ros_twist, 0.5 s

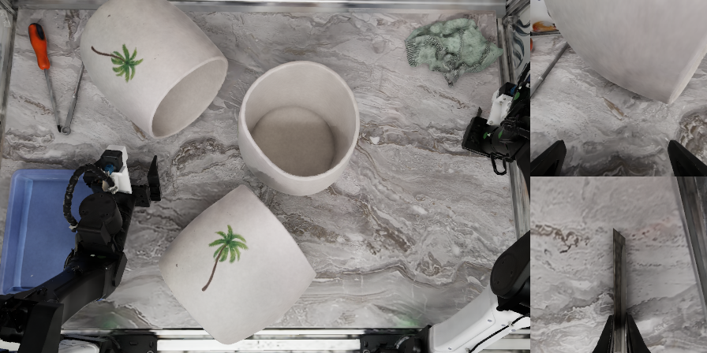R 440 -468 14, 26 -8 -96, -33 -94 -1, 10. L 382 262 52, 91 -5 -42, -7 -100 -4, 93. Camera 199 5 902, 17 -2 -98, 0 -100 2

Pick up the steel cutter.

right_twist: {linear: {x: -0.005, y: 0.021, z: 0.100}, angular: {x: 0.06, y: 0.00, z: -0.01}}
right_gripper: {position: 0.000}
left_twist: {linear: {x: 0.002, y: -0.041, z: 0.096}, angular: {x: 0.12, y: -0.36, z: -0.30}}
left_gripper: {position: 0.055}
